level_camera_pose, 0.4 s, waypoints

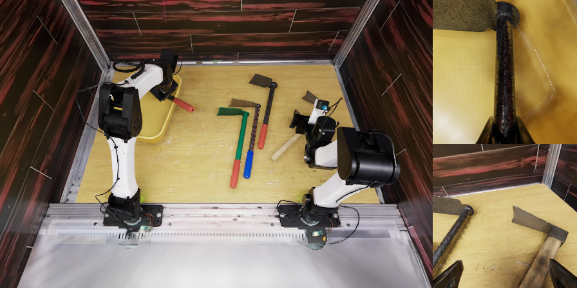R 344 740 536, 10 29 95, 99 9 -13, 89. L -242 767 670, -25 90 37, 67 -12 74, 22. Camera 829, -2 88 48, 100 2 0
R586685384510529595599509487089 L439692417475590537567488574022

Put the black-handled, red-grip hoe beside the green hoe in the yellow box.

L439692419475588540567486573000
